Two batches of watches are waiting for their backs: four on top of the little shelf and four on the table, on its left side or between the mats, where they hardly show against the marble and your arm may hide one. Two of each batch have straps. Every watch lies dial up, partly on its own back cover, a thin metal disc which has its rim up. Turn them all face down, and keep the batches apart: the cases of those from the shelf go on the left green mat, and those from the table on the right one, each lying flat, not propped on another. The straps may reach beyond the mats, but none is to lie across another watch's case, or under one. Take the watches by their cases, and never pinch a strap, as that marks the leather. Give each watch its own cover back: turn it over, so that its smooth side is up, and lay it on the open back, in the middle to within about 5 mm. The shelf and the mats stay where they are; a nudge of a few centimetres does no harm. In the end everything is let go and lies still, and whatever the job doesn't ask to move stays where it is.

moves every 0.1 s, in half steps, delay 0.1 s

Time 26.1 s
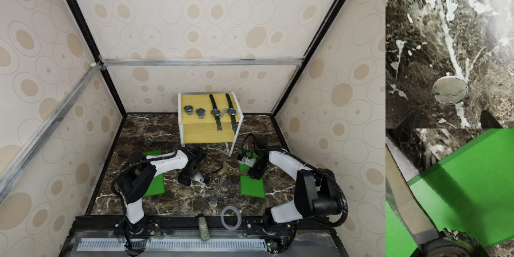C550 R585711341500600502561498579044 L493714334499600500468499405058

R499500494
hold
hold
hold
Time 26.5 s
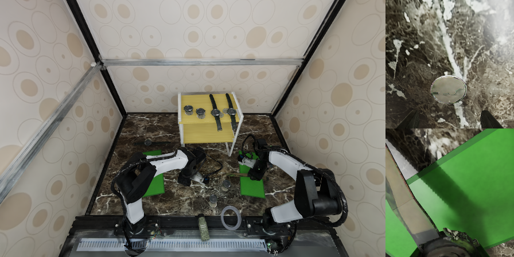C550 R585712340500600501561499579044 L493714333499600499468499405058

hold
R499502506 L504506500
R499506510 L504514500
R500512516 L506524499
R499518522 L506534499
R499514522 L502534498
R499512524 L499534494
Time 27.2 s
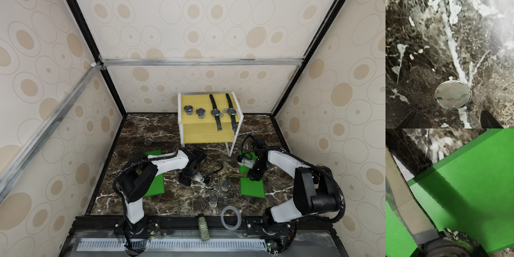C550 R584714340500600499561501579044 L494717334499600500468500405058

R499508524 L497530494
R499510524 L497530494
R498508520 L497526492
R498508518 L497526492
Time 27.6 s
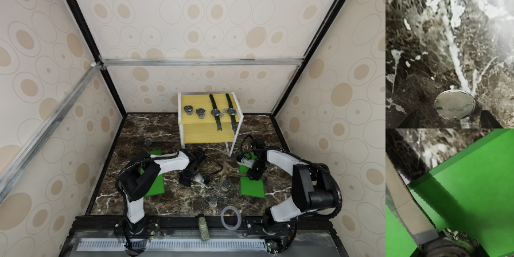C550 R584716341500600499561501579044 L494719335499600500468500405058

R498512518 L497526492
R500514514 L495524493498498502495
R499516512 L495520491498498502495
R501510510 L495516491498498502492
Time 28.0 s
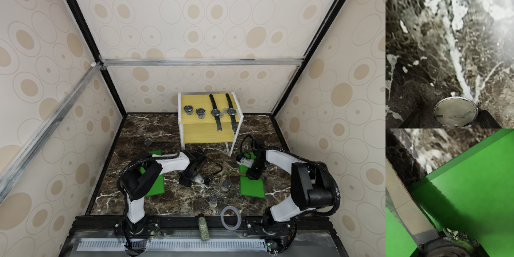C550 R584717342500600500561500579044 L495721335500600500468500405054

R499506510 L495516491498498502494
R499504510 L495516491
R499504508 L495516491
R501504508 L495516491
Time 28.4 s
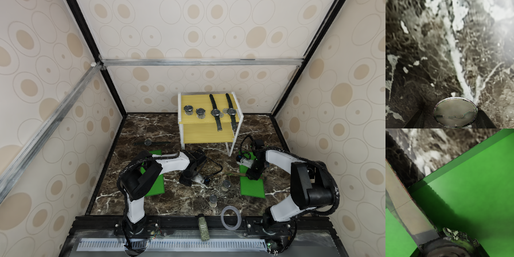C550 R584717343500600500561500579044 L495721335500600500468500405049

R501504506 L495516491
R500502504 L493516491
L493516491
L493516491
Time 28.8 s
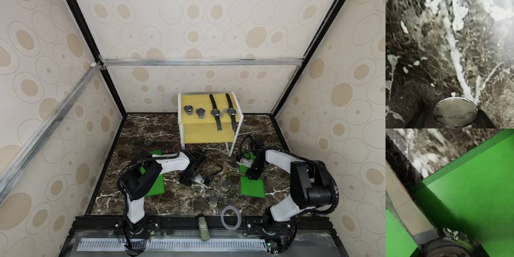C550 R584718343500600501561499579044 L495721335500600500468500405049

R500500500500500500514 L493516491498498502495
R500500500500500498511 L493516491498498502495
R500500500500500498507 L493516491498498502494
L493516491498498502494
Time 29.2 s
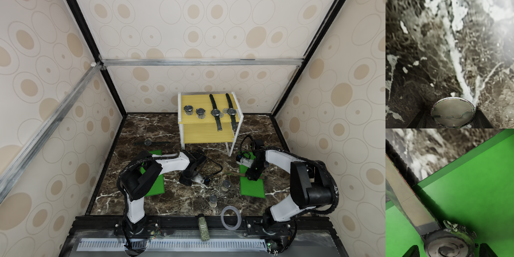C550 R584718343500600501561499579055 L495721335500600500468500405044

L493514491498498502494
L493514491498498502494
L493516491498498502494
L493516491498500502495
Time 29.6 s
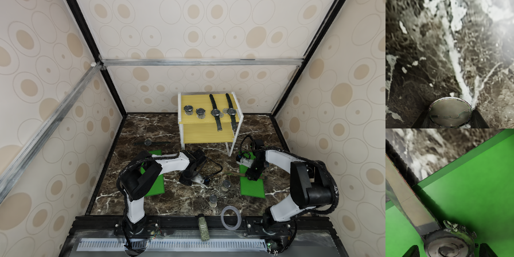C550 R584718343500600501561499579055 L495721334500600500468500405039

L493514493498500502495
L493514493498500502507
L493516493
L493516491
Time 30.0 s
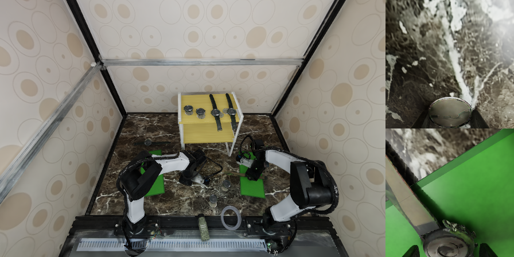C550 R584718343500600501561499579055 L495721334500600500468500405039

L493516493
L493516493
L493514493
L493516491
L493516493
R500484500 L493504493
R500472500 L493494493
R498446502 L493472493
R499422504502500502500 L495452493
R481414496511506509500 L497430494498500500500
